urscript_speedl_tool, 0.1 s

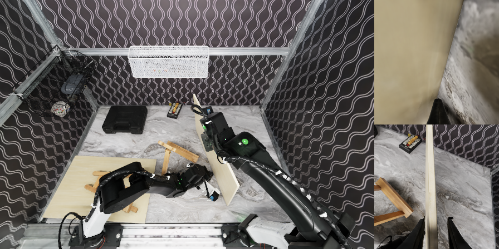R 105 520 371, 0 68 74, 95 -24 22, 30. L 121 790 313, 71 54 44, -47 84 -28, 0. Camera 800, 0 78 63, 100 0 0

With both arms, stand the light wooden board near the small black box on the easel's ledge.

speedl(in_tool([-0.003, 0.018, 0.001, -0.05, -0.02, 0.02]), a=5) # right
rq_move(185) # right
speedl(in_tool([0.000, 0.000, 0.000, 0.00, 0.00, 0.00]), a=5) # left
rq_move(255) # left
